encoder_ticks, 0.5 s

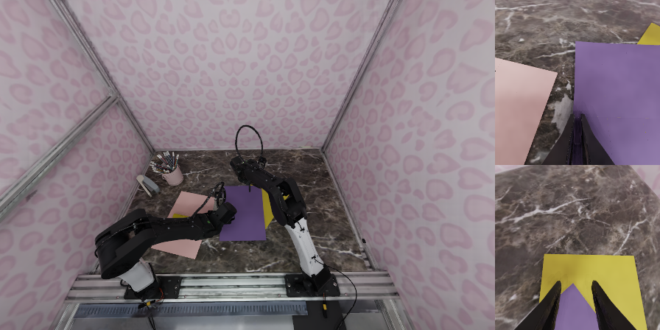R joints 32 136 113 -61 41 65, 462 -141 53, 40 -51 -76, -61 -77 19, 40. L joints -53 101 46 -2 -33 -43, 304 62 24, 70 -3 -72, 1 -100 4, 8. Camera -47 -60 802, 64 0 -77, -1 -100 0
2410,3593,3328,1349,2517,2790,40,1448,3200,2574,2026,1673,1557,8

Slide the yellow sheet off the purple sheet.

2420,3623,3426,1329,2551,2827,40,1448,3200,2574,2026,1673,1557,2
